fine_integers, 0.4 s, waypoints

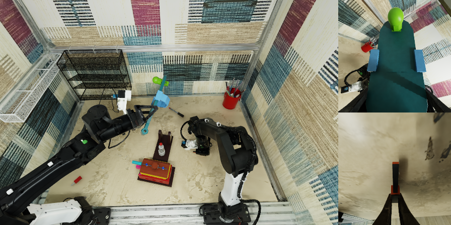R 283 -257 27, -7 -24 -97, 96 -28 0, 11. L 272 -6 407, 49 -87 -3, -43 -28 86, 78. Camera -122 -65 881, 63 0 -77, -3 -100 -2
28349,-25725,2750,23770,17920,-3008,1107,27248,-566,40667,16661,-174,8030,7776

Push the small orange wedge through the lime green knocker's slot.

31986,-21872,6139,24948,17001,1219,0,24665,4887,42938,16381,-967,7256,3629
